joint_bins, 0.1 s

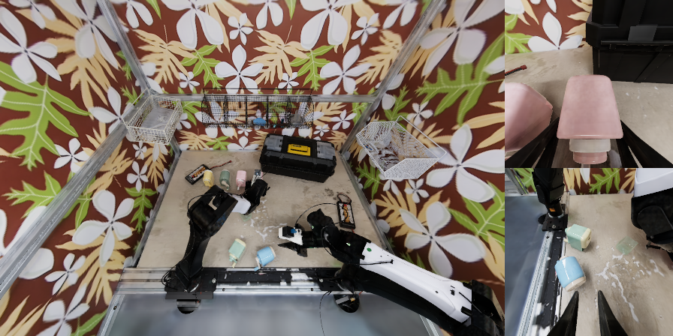R joints 47 50 25 -16 -29 -23, 118 -52 131, 8 81 -58, 100 -10 1, 26. L joints -39 124 62 31 -29 -15, 458 34 38, 88 -11 -46, -13 -99 -2, 71. Camera -44 63 795, 63 0 -78, 0 -100 0

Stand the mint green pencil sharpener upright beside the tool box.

128 128 128 128 128 128 70 127 121 129 119 127 127 193
